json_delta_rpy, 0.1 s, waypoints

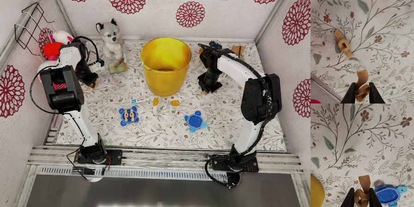R 328 -184 87, 0 1 -100, -79 -62 0, 19. L 341 399 85, 0 1 -100, -51 -86 0, 19. Camera -190 34 873, 49 3 -87, 5 -100 -1

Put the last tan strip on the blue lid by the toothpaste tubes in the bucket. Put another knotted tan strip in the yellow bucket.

{"right": {"position": {"x": -5.8, "y": -2.0, "z": 13.4}, "rotation": {"roll": 0.0, "pitch": 0.0, "yaw": 0.6}, "grip": 0.12}, "left": {"position": {"x": -5.5, "y": -2.7, "z": 13.4}, "rotation": {"roll": -0.4, "pitch": -0.3, "yaw": 0.1}, "grip": 0.12}}
